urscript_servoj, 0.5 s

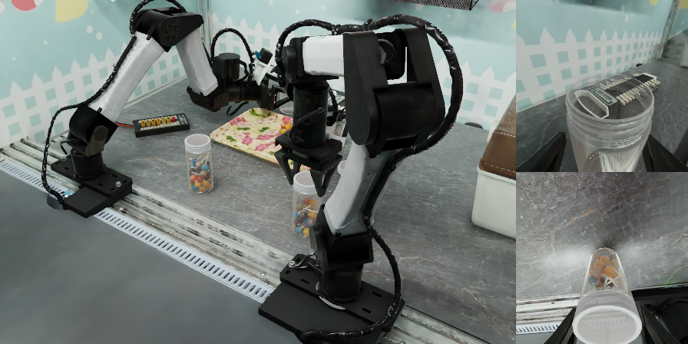R joints 50 70 51 -72 0 55, 117 -170 115, 0 -1 -100, -10 -99 2, 55. L joints -9 140 69 66 34 2, 552 133 63, 74 -67 -8, -67 -74 2, 73. Camera -550 -517 629, 69 47 -55, 56 -83 0
servoj([0.8660, 1.2163, 0.8988, -1.2638, 0.0037, 0.9531]) # right
rq_move(103) # right
servoj([-0.1486, 2.4504, 1.2046, 1.1557, 0.5944, 0.0331]) # left
rq_move(54) # left

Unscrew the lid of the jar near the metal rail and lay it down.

servoj([0.8385, 1.2203, 0.9652, -1.3064, -0.0163, 0.9468]) # right
rq_move(144) # right
servoj([-0.1166, 2.2372, 1.0091, 1.1105, 0.6182, 0.0668]) # left
rq_move(51) # left
